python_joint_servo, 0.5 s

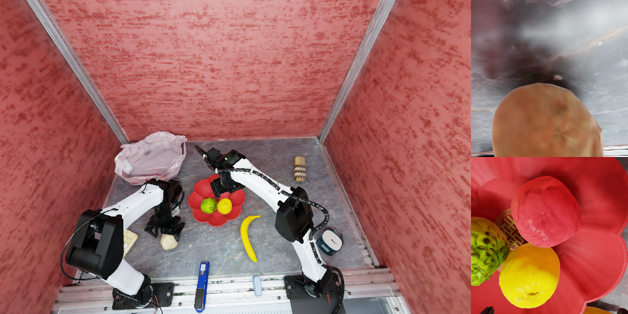R joints 42 125 119 -76 4 22, 339 -6 133, 14 3 -99, 35 -94 2, 74. L joints -18 97 61 -76 2 -5, 184 240 66, -38 8 -92, -21 -98 0, 88. Camera -62 -17 865, 62 -3 -78, -5 -100 0
right.servo_j([0.735, 2.180, 2.073, -1.327, 0.061, 0.382])
right.gripper.move(0.074)
left.servo_j([-0.309, 1.695, 1.071, -1.333, 0.038, -0.092])
left.gripper.move(0.088)

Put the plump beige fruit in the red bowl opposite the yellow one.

right.servo_j([0.984, 1.600, 1.467, -1.323, 0.118, 0.843])
right.gripper.move(0.056)
left.servo_j([-0.315, 1.701, 0.961, -1.179, 0.040, -0.098])
left.gripper.move(0.090)
